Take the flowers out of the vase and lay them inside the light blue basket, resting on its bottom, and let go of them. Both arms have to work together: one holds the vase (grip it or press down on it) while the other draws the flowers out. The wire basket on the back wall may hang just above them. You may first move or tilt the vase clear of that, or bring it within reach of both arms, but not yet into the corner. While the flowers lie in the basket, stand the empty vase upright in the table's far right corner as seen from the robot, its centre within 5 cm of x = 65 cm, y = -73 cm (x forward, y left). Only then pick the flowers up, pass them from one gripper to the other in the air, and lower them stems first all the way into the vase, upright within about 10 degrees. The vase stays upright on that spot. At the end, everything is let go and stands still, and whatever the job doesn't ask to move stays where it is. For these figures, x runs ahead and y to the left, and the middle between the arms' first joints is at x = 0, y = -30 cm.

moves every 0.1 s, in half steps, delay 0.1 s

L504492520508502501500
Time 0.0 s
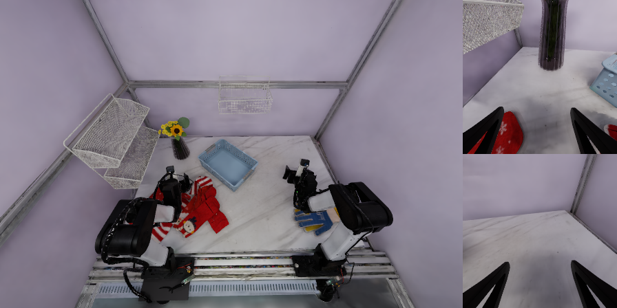C550 R592677375515528595599501484091 L430678362472536589596507527092

L508486543514506503500
L515470582528510504500
L520444614542514506500
L515426628552520505500
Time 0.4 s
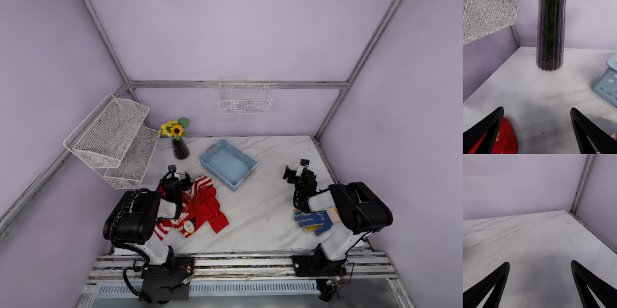C550 R592677375515528595599501484091 L431680368474534590596508525092

L509418623556524505500
L492426596550524500500
L478436572542526498500
L478448546532524497500
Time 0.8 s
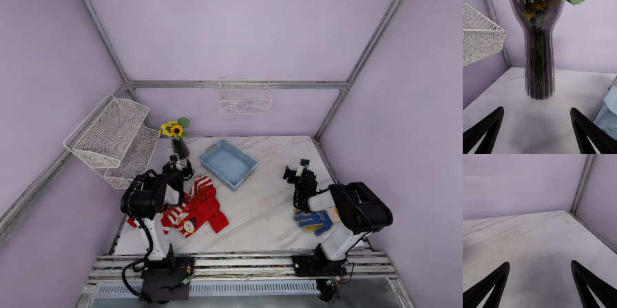C550 R592677375515528595599501484091 L430675386482514597598503518092

L485460533524522498500
L500472518516518499500
L509480511510512499500
L507484509508508499500
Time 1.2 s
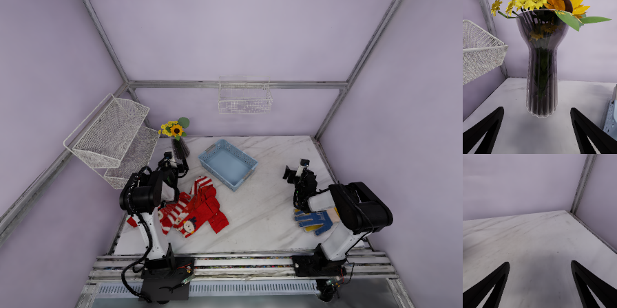C550 R592677375515528595599501484091 L427671390490505599599501510092

L503486506506504499500
L501486506506504499500
L499486506506502499500
L499488506506502499500
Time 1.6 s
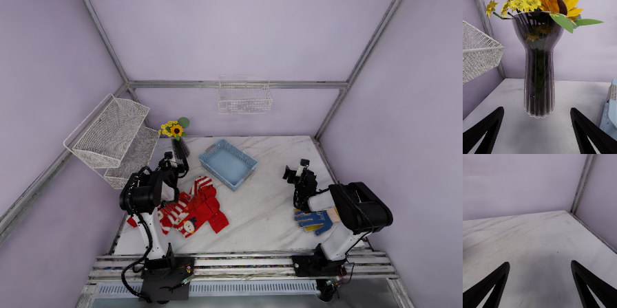C550 R592677375515528595599501484091 L428670390492505600600501508092

L498492504
L496498502
hold
hold
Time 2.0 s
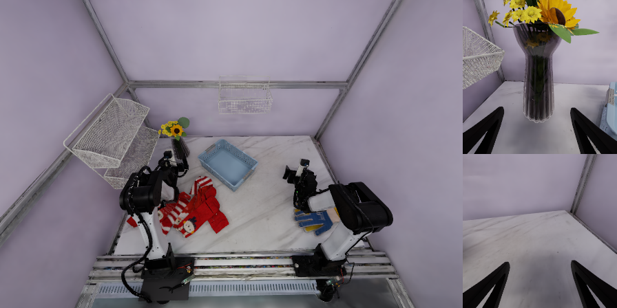C550 R592677375515528595599501484091 L428668391493502600600500507092

hold
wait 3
L500500522
L498500542
L496504568
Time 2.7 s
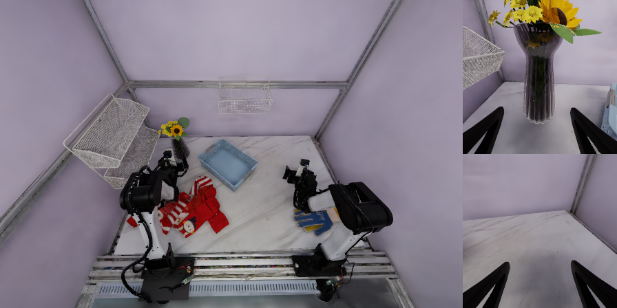C550 R592677375515528595599501484091 L427668392493501600600500507092

L497514578
L497524580490500499500
L499530576488500499500
L501530560488498499500
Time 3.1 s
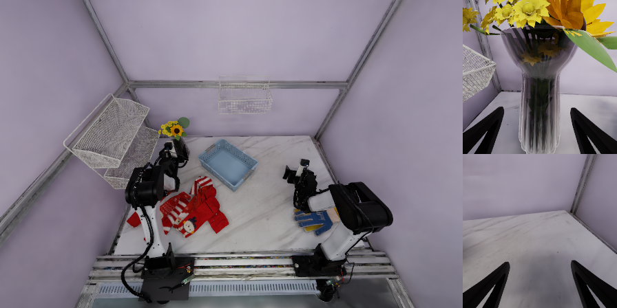C550 R592677375515528595599501484091 L425665406493497600600500507092

L502530548488498499500
L502530526486498499500
L503526512488498499500
L506524503490498499500
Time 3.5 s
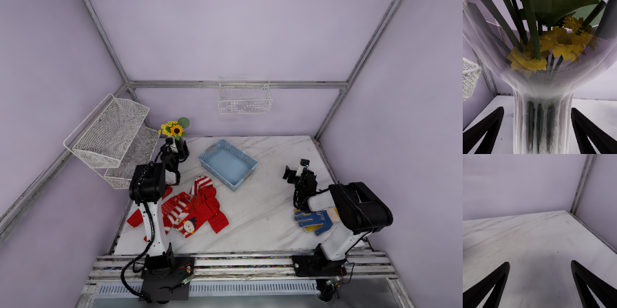C550 R592677375515528595599501484091 L424667413493498600600500507092

L506520501492498499500
L506518501492498499500
L506518501492498499500
L504516500494500499500
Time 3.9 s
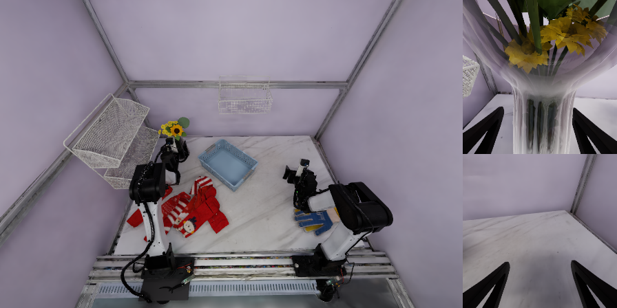C550 R592677375515528595599501484091 L424668413493500600600500507092

L506510501
L504506500
hold
hold
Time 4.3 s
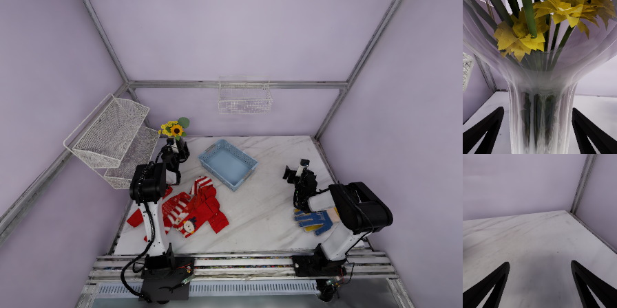C550 R592677375515528595599501484091 L425669413493502600600500507092

hold
hold
L498500500500500500460
L498500500500500500460
L496498500500498500460
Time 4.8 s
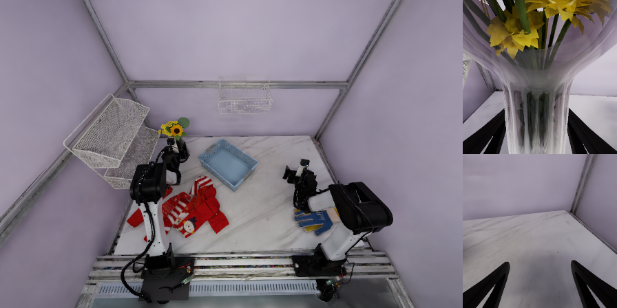C550 R592677375515528595599501484091 L425670413493502600600500507074

L498498500500500500460
L498498500500500500460
L498474500508500501490
L498450502516500501490
L500402500528500504490
L502354498540500506490
L519306490538500503490
L532258481538500503490
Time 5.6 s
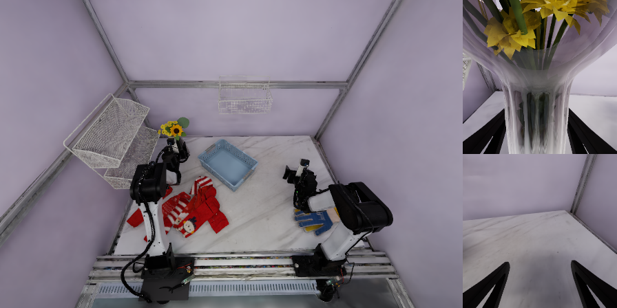C550 R592677375515528595599501484091 L425670413493503600600500507074

L555218469540500502490
L576186457550502502490
L597202444554504501490
L608240433552506499490
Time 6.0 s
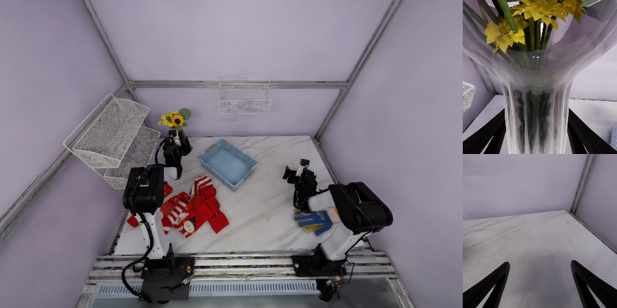C550 R592677375515528595599501484091 L434653411493507600600500507074

L623300425545508496490
L630348419539508493490
L634372417537510491490
L634372417539510489490
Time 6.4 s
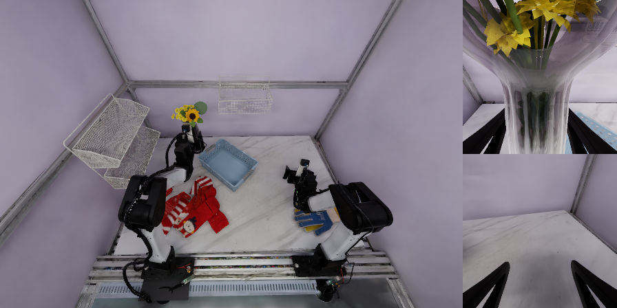C550 R592677375515528595599501484091 L457641404501505600600501499074

L630356417543512486490
L624334417548512480490
L620320416552512477490
L620318418553512473490
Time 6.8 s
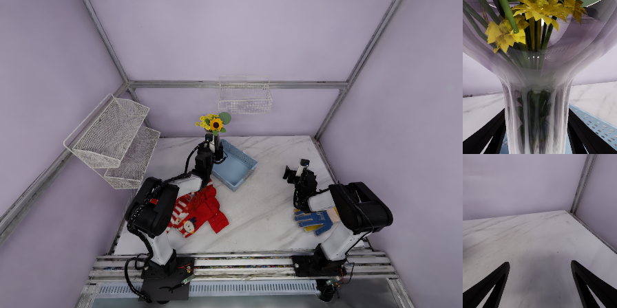C550 R592677375515528595599501484091 L484647393513512598599503487074

L619324420549512470490
L619328422547512468490
L621326428545510466490
L622326435541508463490
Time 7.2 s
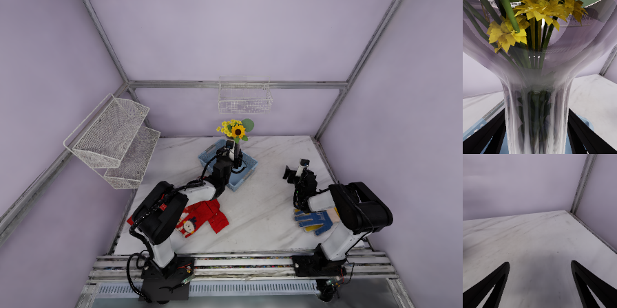C550 R592677375515528595599501484091 L508646381525510596597504475074

L626330441540506461490
L628346443533506463490
L621372444529504464490
L615390446525502466490
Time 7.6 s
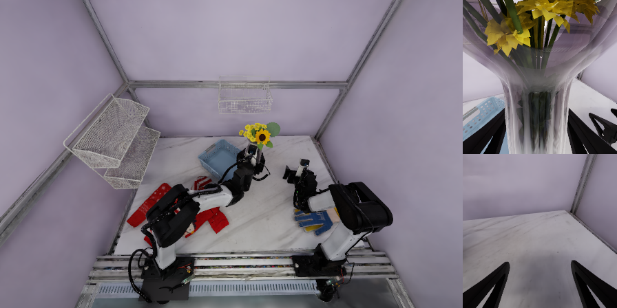C550 R592677375515528595599501484091 L533640371534505594594502466074

L592422456523498468490
L573444466521494466490
L542478484521492466490
L523496494523492462490
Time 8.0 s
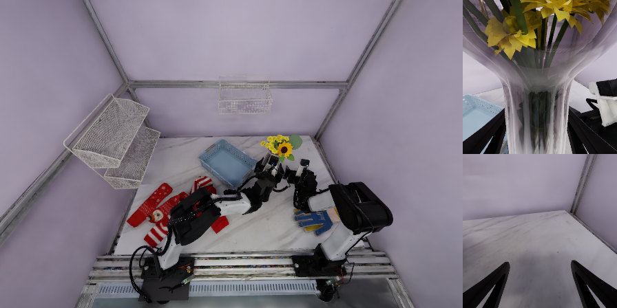C550 R592677375515528595599501484091 L552649362538507592592505462074

L502482502526492456490
L491462507528492452490
L490430505530492450490
L490416503528494452490
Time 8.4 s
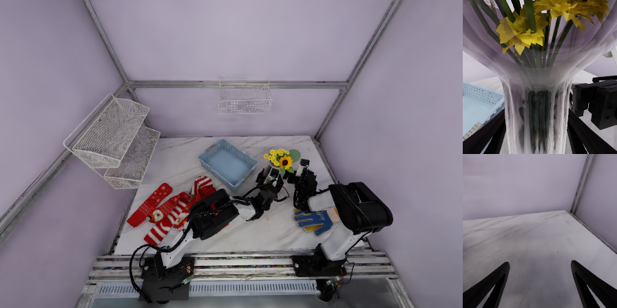C550 R592677375515528595599501484091 L555668362536509593593506463074

L490432501521496464490
L492448501516498475490
L492464499512498483490
L494482499507498491490
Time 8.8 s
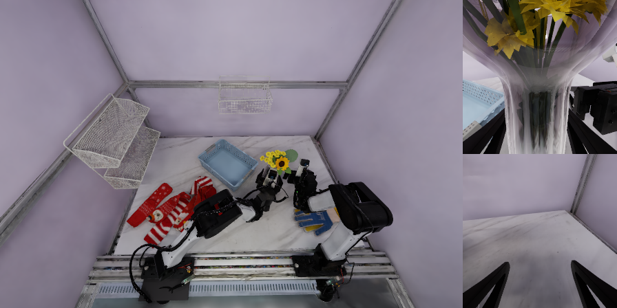C550 R592677375515528595599501484091 L555669362535503594594501465074

L492494499504498496490
L492506497502498500490
L492506497
L492504497
